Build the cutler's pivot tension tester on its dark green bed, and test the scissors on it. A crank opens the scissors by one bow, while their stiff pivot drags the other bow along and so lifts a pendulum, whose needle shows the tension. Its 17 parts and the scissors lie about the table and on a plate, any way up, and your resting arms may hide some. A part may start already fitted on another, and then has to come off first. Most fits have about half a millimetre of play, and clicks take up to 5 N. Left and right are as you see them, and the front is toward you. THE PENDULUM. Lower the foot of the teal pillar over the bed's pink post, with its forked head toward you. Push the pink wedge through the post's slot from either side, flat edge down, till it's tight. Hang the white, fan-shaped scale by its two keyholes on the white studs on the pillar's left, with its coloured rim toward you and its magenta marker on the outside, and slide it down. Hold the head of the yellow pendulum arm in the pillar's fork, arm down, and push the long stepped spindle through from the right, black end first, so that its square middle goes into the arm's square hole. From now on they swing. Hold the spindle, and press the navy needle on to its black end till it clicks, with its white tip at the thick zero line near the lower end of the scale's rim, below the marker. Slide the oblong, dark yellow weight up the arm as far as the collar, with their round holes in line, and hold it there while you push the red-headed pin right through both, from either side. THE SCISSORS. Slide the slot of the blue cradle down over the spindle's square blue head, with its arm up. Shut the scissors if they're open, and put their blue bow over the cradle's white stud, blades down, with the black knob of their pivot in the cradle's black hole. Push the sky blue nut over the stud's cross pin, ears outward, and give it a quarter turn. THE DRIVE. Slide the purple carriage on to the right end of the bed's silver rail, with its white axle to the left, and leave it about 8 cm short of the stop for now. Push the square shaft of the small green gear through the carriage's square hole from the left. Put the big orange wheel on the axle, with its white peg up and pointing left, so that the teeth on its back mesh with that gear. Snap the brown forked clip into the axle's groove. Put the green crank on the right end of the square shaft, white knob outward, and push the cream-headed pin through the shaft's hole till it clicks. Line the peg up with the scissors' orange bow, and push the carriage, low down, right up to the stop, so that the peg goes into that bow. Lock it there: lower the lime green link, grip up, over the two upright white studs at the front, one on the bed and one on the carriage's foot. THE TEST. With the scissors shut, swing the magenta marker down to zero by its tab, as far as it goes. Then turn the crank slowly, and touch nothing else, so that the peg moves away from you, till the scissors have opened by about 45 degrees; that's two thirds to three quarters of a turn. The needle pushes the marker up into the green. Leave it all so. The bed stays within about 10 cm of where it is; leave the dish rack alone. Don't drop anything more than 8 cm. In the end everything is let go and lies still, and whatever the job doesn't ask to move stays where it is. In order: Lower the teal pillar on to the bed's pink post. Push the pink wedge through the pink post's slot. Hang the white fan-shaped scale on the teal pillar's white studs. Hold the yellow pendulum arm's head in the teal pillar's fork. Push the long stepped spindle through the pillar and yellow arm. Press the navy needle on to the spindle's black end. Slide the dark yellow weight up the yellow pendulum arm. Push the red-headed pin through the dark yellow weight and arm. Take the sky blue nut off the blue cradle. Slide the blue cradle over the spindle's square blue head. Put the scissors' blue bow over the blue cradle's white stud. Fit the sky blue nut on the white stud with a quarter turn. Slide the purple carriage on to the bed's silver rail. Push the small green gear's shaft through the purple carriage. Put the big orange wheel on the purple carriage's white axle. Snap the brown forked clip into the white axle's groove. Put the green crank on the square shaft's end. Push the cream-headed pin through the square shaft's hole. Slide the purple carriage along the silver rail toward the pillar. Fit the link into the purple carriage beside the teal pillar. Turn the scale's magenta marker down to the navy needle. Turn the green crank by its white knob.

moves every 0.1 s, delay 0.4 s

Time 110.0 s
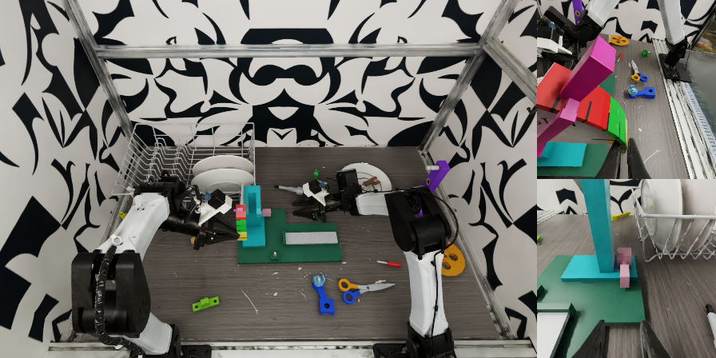C551 R524707390403526499498500600032 L485671346592538496504479402004

L499502504503500500496
L499502504503500500496
L499502504503500500496
L499502504503500500496
L499502504503500500496
L499502504503500500496
L499502504
L499502504
L499501504
L499501503
L500500502501500500496
L501500500500500500496
L501500500500500500519
L501500500500500500519
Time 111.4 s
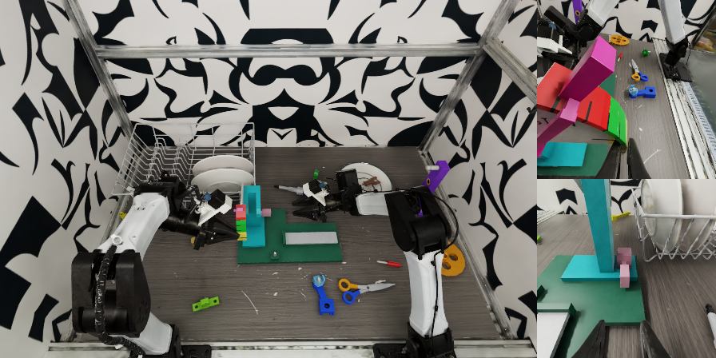C551 R524707390403526499498500600032 L485671346592539496504480402004

L502497500501500498515
L504489501505501495500
L505486502506501494500
L505486501506501494500
L504487501505501494500
L504488501505500495500
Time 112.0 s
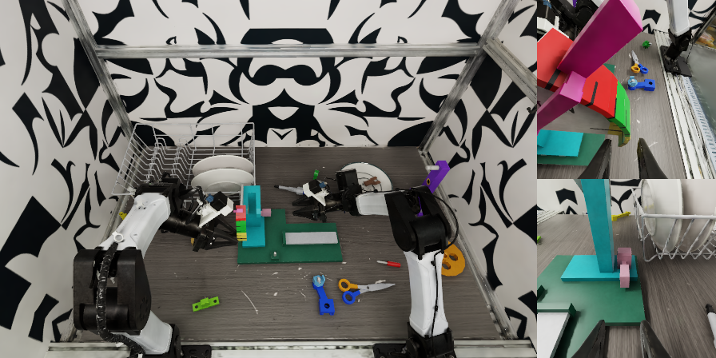C551 R524707390403526499498500600032 L484675346590544494506475403022

L503490501504500496500
L502492501503500498500
L501496500
hold
